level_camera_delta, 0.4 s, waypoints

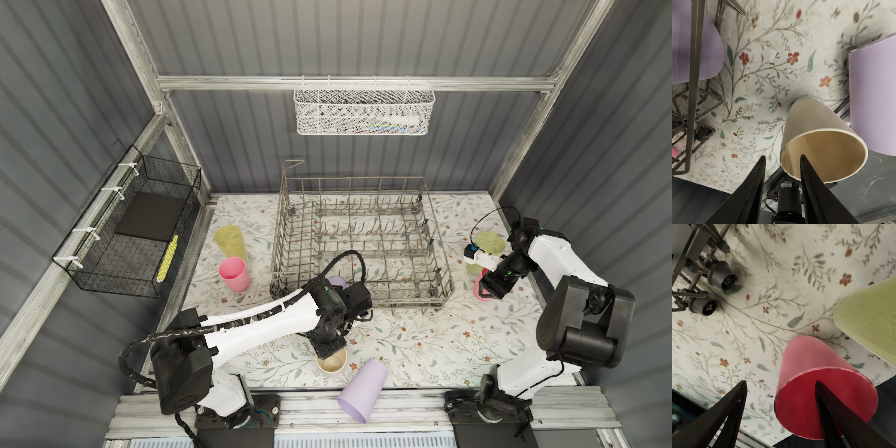R 438 790 413, -11 99 7, 70 3 71, 69. L -35 769 247, -7 100 3, 51 6 -86, 35. Camera 884, 0 77 63, 100 0 0

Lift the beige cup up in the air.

R501452501501499499525 L505521505502499497499
